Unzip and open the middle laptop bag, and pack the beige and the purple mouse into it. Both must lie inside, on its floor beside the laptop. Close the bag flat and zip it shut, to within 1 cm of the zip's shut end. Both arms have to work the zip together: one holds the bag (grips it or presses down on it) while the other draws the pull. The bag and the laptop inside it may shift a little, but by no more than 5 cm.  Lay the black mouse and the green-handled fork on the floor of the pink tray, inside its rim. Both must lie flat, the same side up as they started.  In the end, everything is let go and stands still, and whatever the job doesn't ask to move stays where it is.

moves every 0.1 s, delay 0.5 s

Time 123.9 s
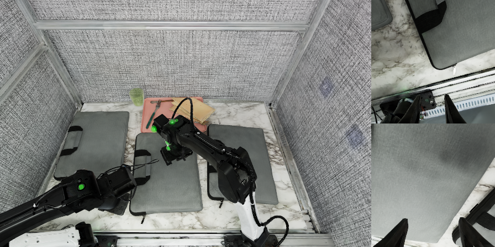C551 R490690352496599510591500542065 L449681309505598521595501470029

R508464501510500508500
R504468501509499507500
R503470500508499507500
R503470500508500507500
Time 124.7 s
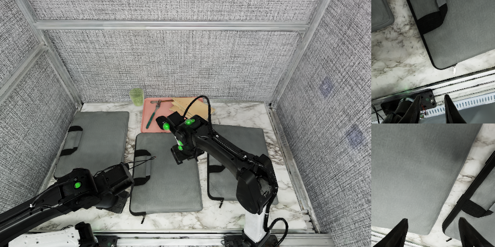C551 R499683351493598517591500541064 L448680310506598521595500470029

R501474500507500506500
R499474500506500506500
R499474500507499506500
R499474500507499506500
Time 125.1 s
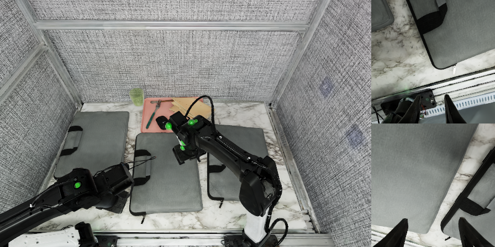C551 R501682350492598518591500540065 L448680310506598521595500470029

R499475500506499506500
R498482501504500505500
R498491502502500503500
R497497502
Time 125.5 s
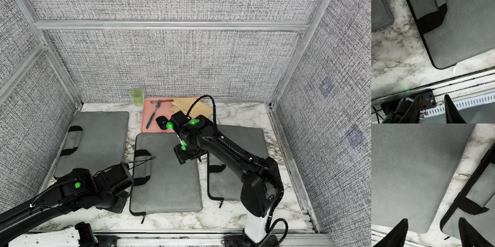C551 R501682350492598518592500540065 L448680310506598521595500470029

R497499502
R497499501
R498499501
R499501501
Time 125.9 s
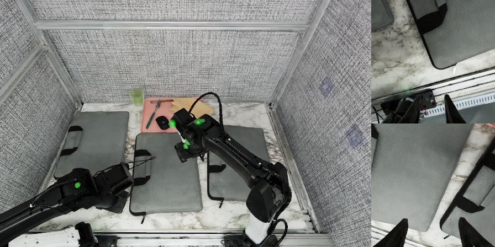C551 R502676350488596523591502541065 L448680310506598521595500470029

R499501501
hold
hold
hold
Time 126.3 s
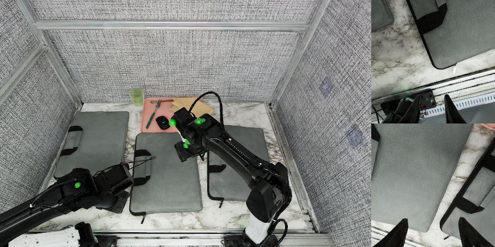C551 R502675350487596524591502541065 L448680310506598521595500470029

hold
R500502500
hold
hold
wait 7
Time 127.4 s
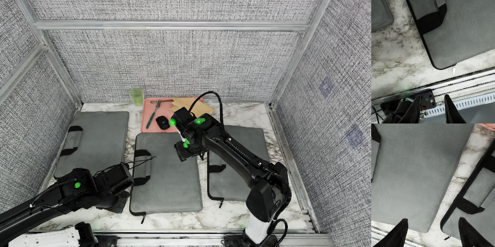C551 R501675351487596524591502540065 L448680310507598521595500470029

done
